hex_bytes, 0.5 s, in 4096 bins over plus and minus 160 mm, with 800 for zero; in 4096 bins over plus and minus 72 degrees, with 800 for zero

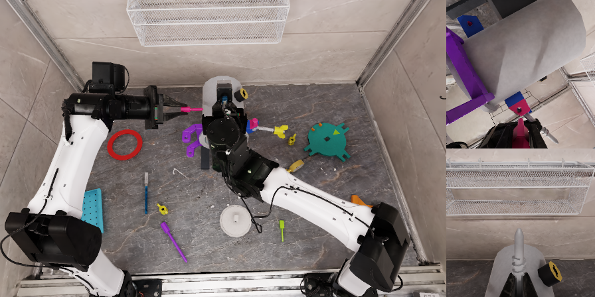R 2 504 397, -2 7 100, 100 1 2, 8. L -106 540 389, 86 44 27, -2 -50 86, 13. Camera 838, 0 89 45, 100 0 0

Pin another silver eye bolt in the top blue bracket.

800800800800800800FFF7C47F28D87F87F2808FFF
